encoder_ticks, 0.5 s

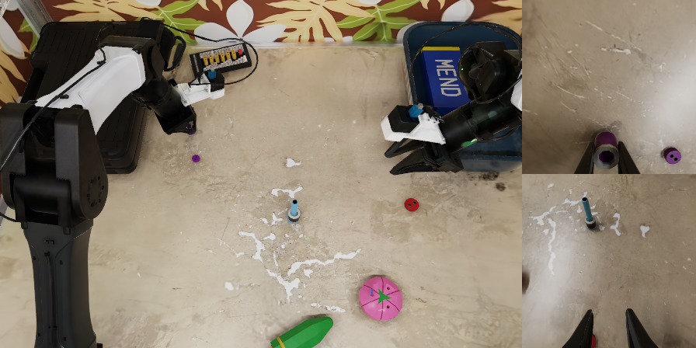R joints 3 115 90 -67 -42 -94, 364 -173 111, -8 66 -75, 99 12 -1, 30. L joints -6 137 115 -57 12 53, 499 217 24, 14 -23 -96, -87 -50 -1, 21. Camera 18 24 703, 47 5 -88, 3 -100 -4
2079,3353,3069,1283,1573,974,30,1980,3611,3352,1403,2190,2652,21

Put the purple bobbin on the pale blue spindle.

2079,3353,3069,1283,1574,974,30,1928,3532,3297,1368,2195,2693,16
